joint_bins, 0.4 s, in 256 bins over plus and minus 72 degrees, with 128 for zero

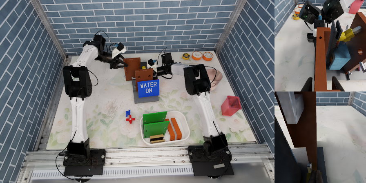R joints 15 152 112 -12 -71 -50, 502 -9 39, -4 96 -26, 100 4 -1, 0. L joints -6 138 127 -62 60 68, 493 99 165, 3 -88 -47, -100 -6 4, 32. Camera -179 35 836, 57 0 -82, -3 -100 -2

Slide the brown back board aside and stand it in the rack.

130 128 128 133 129 132 0 129 128 128 126 128 130 84
